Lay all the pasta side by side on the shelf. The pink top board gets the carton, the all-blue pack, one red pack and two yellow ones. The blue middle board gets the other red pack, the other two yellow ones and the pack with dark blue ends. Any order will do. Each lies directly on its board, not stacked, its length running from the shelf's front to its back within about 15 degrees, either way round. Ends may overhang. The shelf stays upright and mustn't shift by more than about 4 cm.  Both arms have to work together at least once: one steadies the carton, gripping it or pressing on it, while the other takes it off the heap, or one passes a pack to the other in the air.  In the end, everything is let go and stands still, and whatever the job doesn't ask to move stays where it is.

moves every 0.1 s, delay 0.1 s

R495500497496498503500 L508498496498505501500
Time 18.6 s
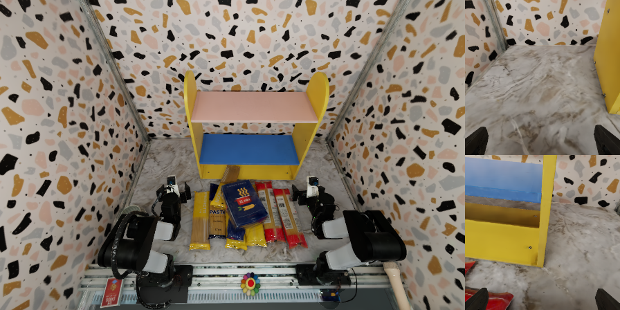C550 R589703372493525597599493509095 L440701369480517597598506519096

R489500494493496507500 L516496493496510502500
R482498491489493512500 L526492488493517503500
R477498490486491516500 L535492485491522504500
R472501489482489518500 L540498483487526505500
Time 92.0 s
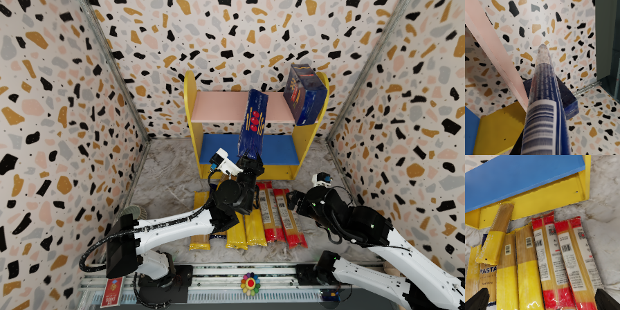C550 R564664330484569570594532490094 L521607355508470595524408469019

R503536500493491491500 L493496532492497492490
R508546500492491489500 L492495539491497491490
R506534499494493491500 L493496531492497493490
R504533499494492492500 L488496530492496491490
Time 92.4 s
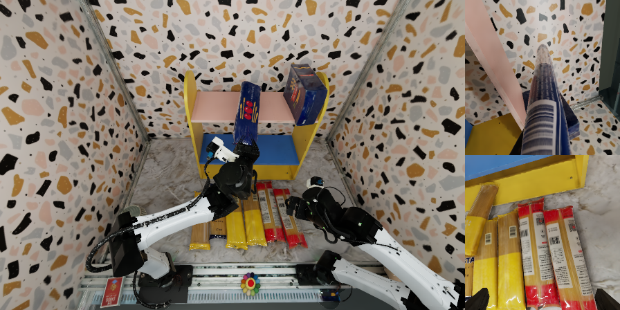C550 R566675330487576564597522494094 L518605365504475597518405475019

R504535501493492491500 L485496530491495489490
R508545501491492489500 L482495536490494487490
R506534499493493492500 L483496528492494490490
R505533499494493492500 L482499521493494491490
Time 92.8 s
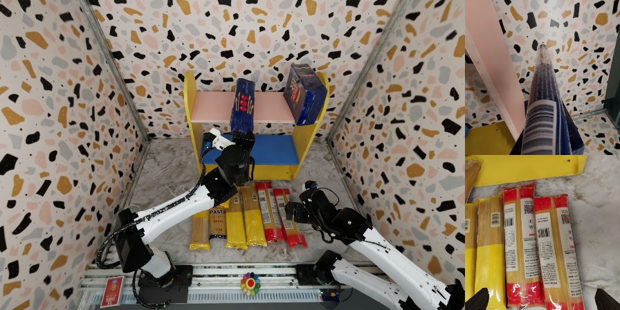C550 R569686330490581558599513499094 L515604375500483598510402483019

R505533500494493492500 L485500515494494492490
R507537500493494491500 L486497514495494492490
R507534500493494492500 L485494514496493492490
R504525499495495494500 L482492511497492492490
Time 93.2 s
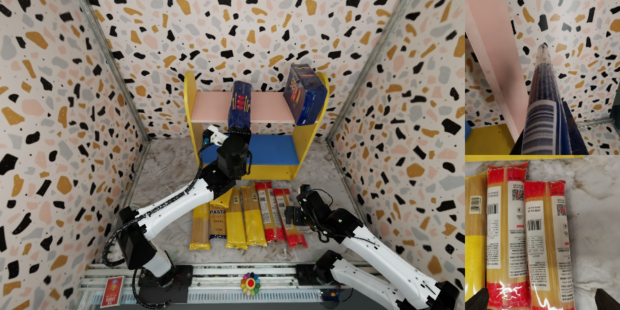C550 R571695330493585553600506504094 L514607379501489599507401489019

R504520499496496496500 L483490506499492493490
R504518499497496496500 L484488503500492494490
R505518498496497496500 L485487501501492495490
R504518497496498496500 L485486501502492495490
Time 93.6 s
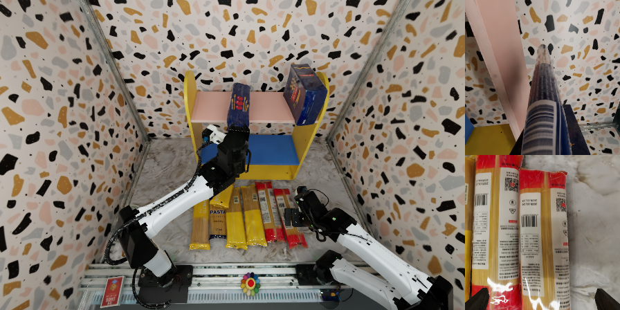C550 R571699330494586550600502507094 L514609380501492600505400492019

R504517497496498496500 L484485501503491495490
R505517497496498496500 L484484501503491495490
R506517496496499496500 L484485501503491495490
R505515496496499496500 L485488501502492496490
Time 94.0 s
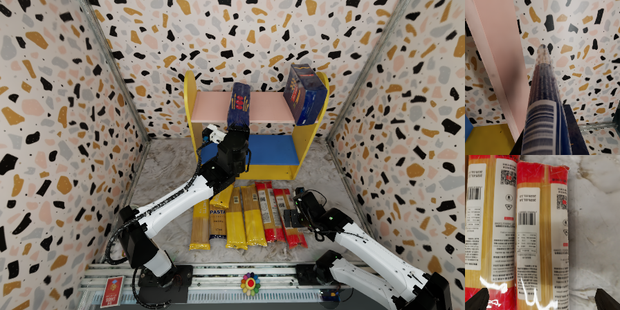C550 R572702331495587549600500509094 L513606381500491600504400491019

R505512496496499497500 L487493501501493497490
R504510496497500498500 L492498501501495498490
R504509496497500498500 L496500500
R504509495497500498500
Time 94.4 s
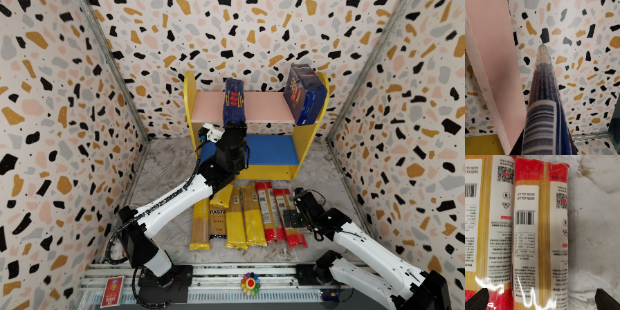C550 R572703331496587549599499510094 L509604381493490599502401490019

R504509495496500498500 L502503500
R504508495497500498500 L503504500
R503505496 L503504500
R502503497 L504505500
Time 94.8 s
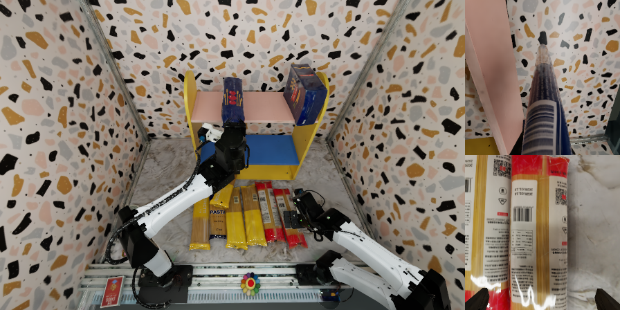C550 R573705330497588547599498510094 L509603381492489599501401489019

R501501498 L503505500
R501501498 L503505500
R501500498 L503505501
R501500498 L503504500
L503504500
L503504501
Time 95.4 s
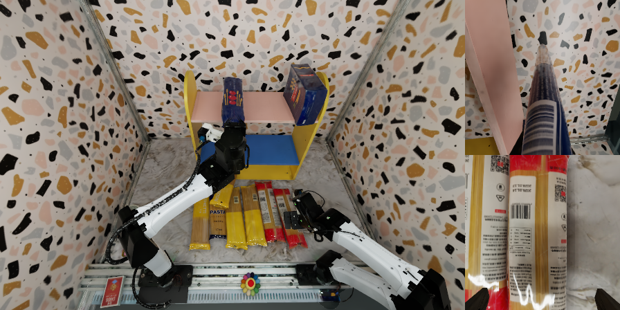C550 R573706330497589546599498510094 L509603381492489599501401489019

L502504501
L502504501
L502503500
L501502500
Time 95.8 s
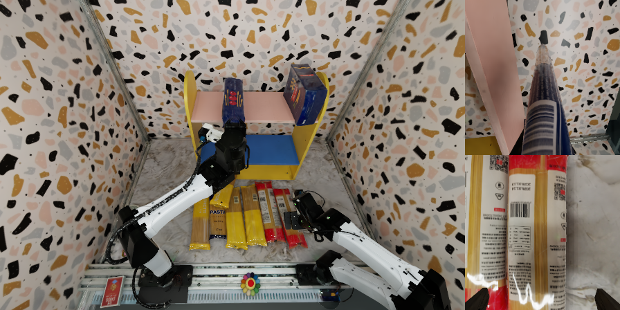C550 R573706329497589546599498510094 L509604381493489599501401489019

hold
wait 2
R499512503 L497508509498499500490
R497525505 L494517518497499500490
R497537508 L495522521496499500490
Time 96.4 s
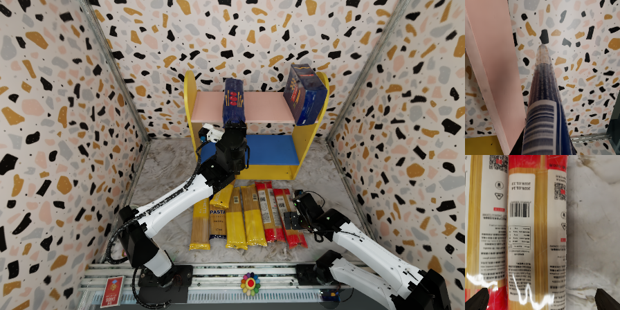C550 R573708329498589545599497510094 L509605382493490599502401490019

R495539512 L494525519496498500490
R494530516504500503500 L497522512496499499490
R492521518505500504500 L499517506497500498490
R498513513504500502500 L498507503499500496490
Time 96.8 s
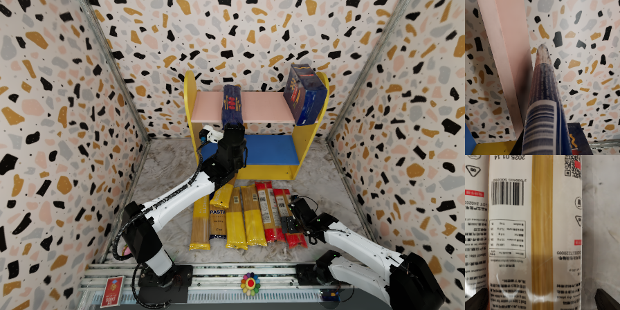C550 R573721330498590543599497510094 L509614388492495600505400495019

R499505511504500502500 L496501502500499496490
R506500509504499501500 L494498501500498496540
R514500508503500501500 L494497501501498497540
R520499507 L494499501500498498540
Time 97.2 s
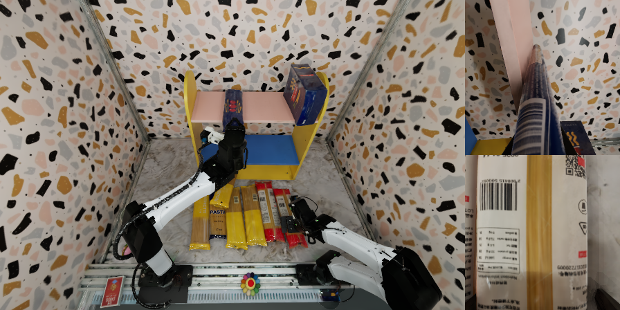C550 R575723332497590544600498509094 L509612388493492599500400492056

R521499506 L494508502496498502539
R506499504502497500500 L495513502494498503533
R492499502501496500500 L497513501494498504514
R489500501501497500500 L499512500495499504500
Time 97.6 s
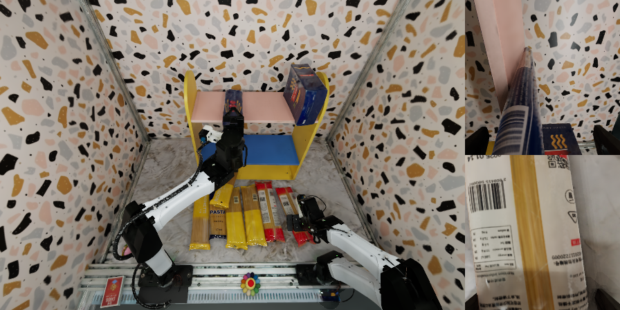C550 R579722333498589545600498508094 L508612388492491599498400491094

R487500502 L499510500496499504500
R489500504 L499507500497499503500
R488500505 L499505500498499502500
R489498505502502502500 L499503500
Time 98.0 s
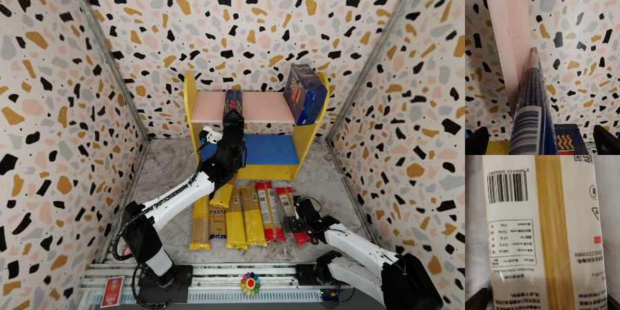C550 R577723332499589545599495510094 L508614388492494600501400494094

R490501505502501503500 L500503500
R490503504501500503500 L500503500
R492506503500500502500 L500505500
R493509501498500502500 L500508500
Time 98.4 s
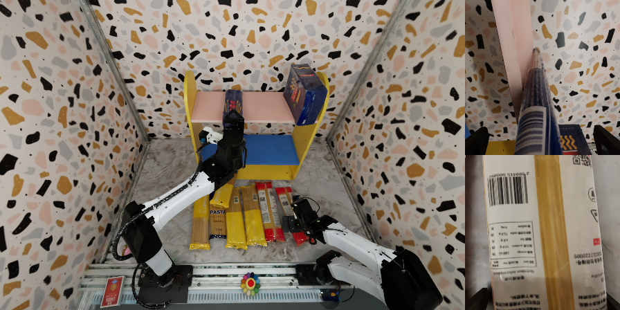C550 R576723333500589546599495509094 L508614388492495600501400495094

R500500500500500500500 L500500500
L500500500
hold
hold
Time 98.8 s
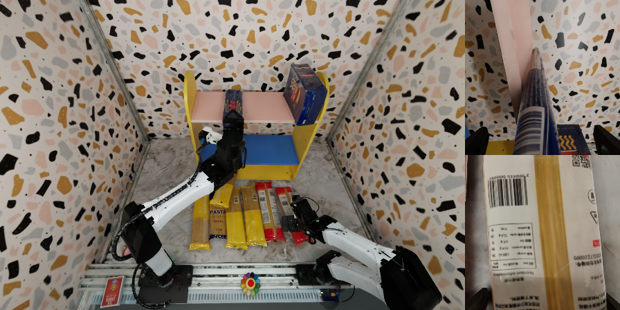C550 R576723333500589546600496509094 L508614388492495600501400495094

hold
R499501500499499501500 L501501501
R499501500499499503500 L502503501
R499503499499499503500 L502505501
R499506499 L502508501
R499507499 L502509487
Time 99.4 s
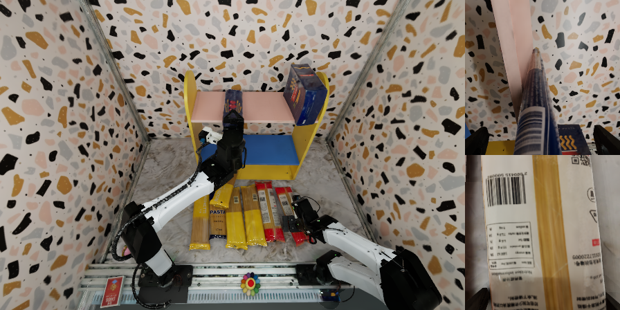C550 R576723333498589546600497509094 L508614388492495600501400495094

R499508499498499500500 L501510472
R500508498497499500500 L500511460
R500508497497499499500 L502506453
R500506498 L501505462
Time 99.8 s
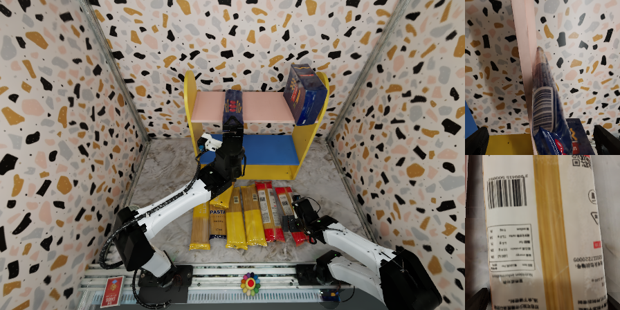C550 R576723333498588547600498509094 L507615377493495600500400495094

R500506497498499499460 L500513471499500504500
R500506498498499499460 L501522477497502509500
R501507497497499499460 L503533483494506516500
R501507496497499499460 L505539487492509521500
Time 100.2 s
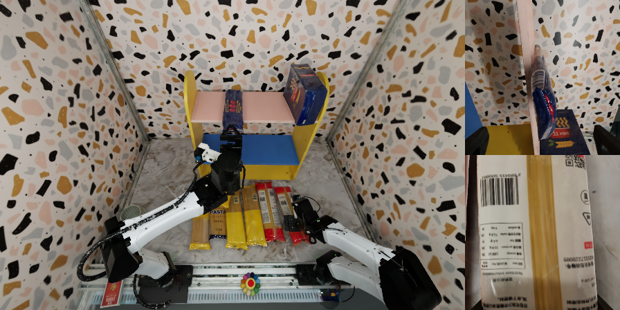C550 R576723333497588547600498509077 L506616368494495600502400495094

R501506497498499499460 L507544490490512524500
R501506497498499499460 L510548491489515527500
R499494497499499500490 L511551492488516528500
R497482497500499500490 L511553493488517529500
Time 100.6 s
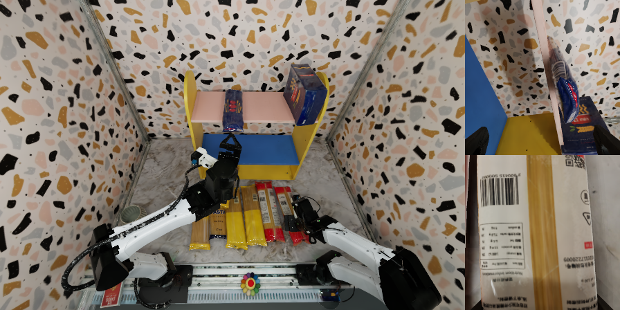C550 R576723333497588547600498509077 L506625364505502600520402501094

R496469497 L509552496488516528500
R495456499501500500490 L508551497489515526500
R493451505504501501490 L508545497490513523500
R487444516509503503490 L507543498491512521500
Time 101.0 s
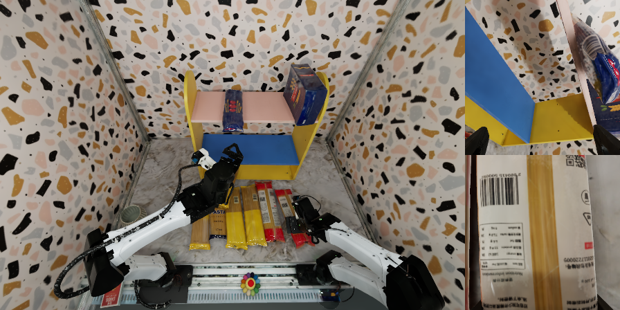C550 R577717330501591542599494511063 L507635362516513598540409506094

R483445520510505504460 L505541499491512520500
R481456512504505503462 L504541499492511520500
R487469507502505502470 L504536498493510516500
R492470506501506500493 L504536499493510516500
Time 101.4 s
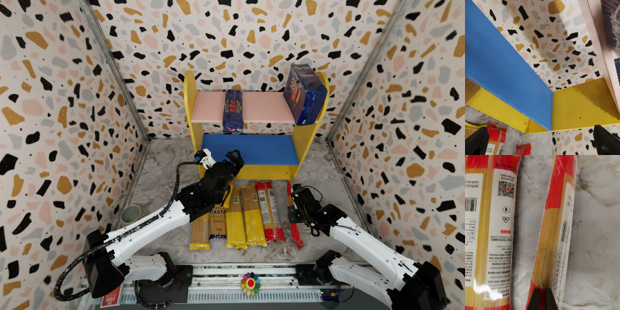C550 R569701336497586551600498510000 L508643362521522595553416508094

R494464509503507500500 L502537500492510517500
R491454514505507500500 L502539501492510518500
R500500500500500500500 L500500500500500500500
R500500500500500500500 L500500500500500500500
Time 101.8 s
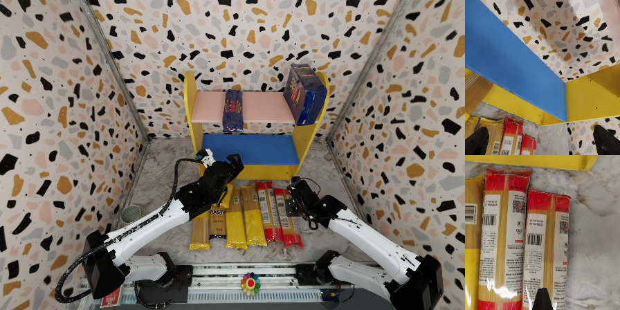C550 R566691339498585553600499507000 L507648362524528593561421508094

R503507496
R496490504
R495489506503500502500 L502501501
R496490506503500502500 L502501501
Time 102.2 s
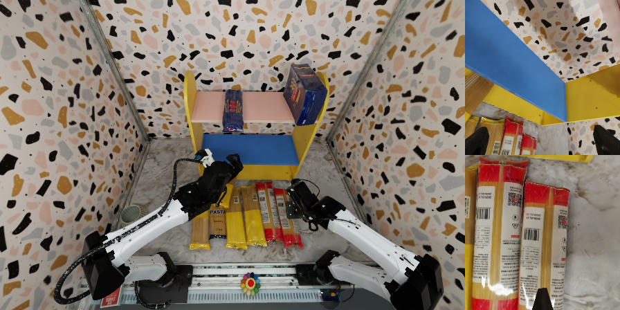C550 R568696337500587550600496507000 L506647362524528593560421508094

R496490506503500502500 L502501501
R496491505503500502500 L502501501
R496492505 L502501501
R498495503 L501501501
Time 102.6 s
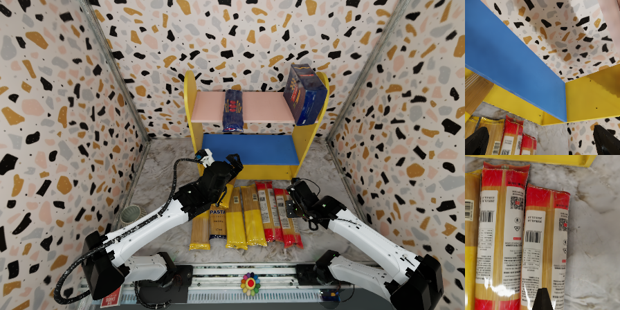C550 R567694338499586551600497507000 L506647362524528593560421508094

R499497502 L501501502
R499499501 L501501502
L501501501
hold
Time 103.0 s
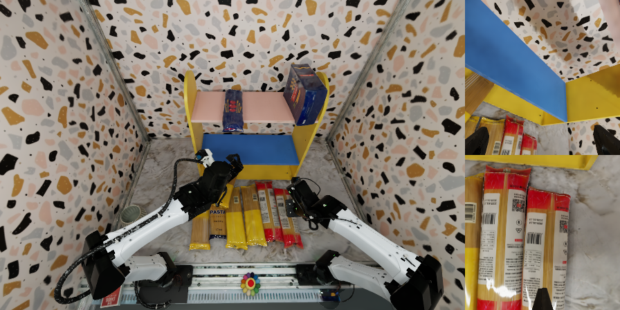C550 R567694338499586551600497507000 L506647362524528593561421508094

hold
hold
L500503502500501502500
L502513505498503509500
